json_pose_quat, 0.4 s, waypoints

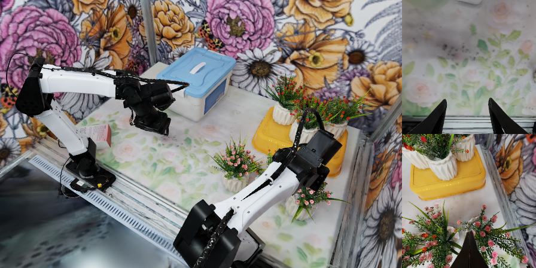R 269 -380 194, 68 -11 -72, -17 -99 -1, 0. L 212 126 139, 30 -4 -95, 11 -99 7, 65. Camera -265 -341 810, 59 35 -73, 51 -86 0
{"right": {"position": [0.269, -0.380, 0.194], "rotation": [0.027, 0.924, -0.082, 0.372], "gripper": 0.000}, "left": {"position": [0.212, 0.126, 0.139], "rotation": [0.027, 0.986, 0.060, 0.152], "gripper": 0.065}}

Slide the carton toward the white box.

{"left": {"position": [0.172, 0.239, 0.119], "rotation": [-0.026, 0.918, 0.386, 0.090], "gripper": 0.066}}
